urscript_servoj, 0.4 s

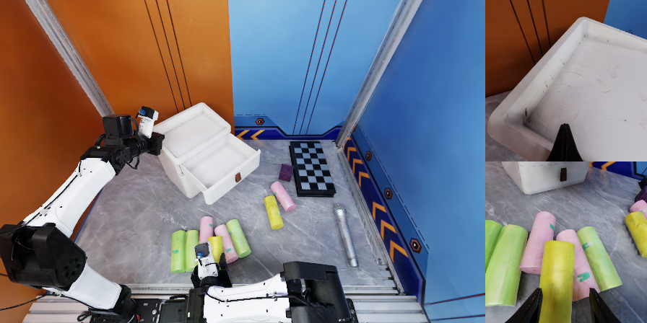R joints 93 107 73 -57 57 80, 127 25 108, 84 0 -54, 13 -97 19, 48. L joints -3 96 88 -23 14 10, 495 233 282, 83 -28 -48, -33 -94 -2, 0. Camera -58 -63 795, 65 0 -76, 0 -100 -1
servoj([1.6199, 1.8752, 1.2678, -0.9999, 0.9888, 1.3927]) # right
rq_move(124) # right
servoj([-0.0587, 1.6720, 1.5374, -0.4011, 0.2391, 0.1695]) # left
rq_move(255) # left

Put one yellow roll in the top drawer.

servoj([1.6935, 2.0986, 1.4763, -1.2728, 1.0415, 1.7192]) # right
rq_move(123) # right
servoj([-0.0559, 1.6849, 1.5396, -0.4605, 0.2313, 0.1703]) # left
rq_move(254) # left
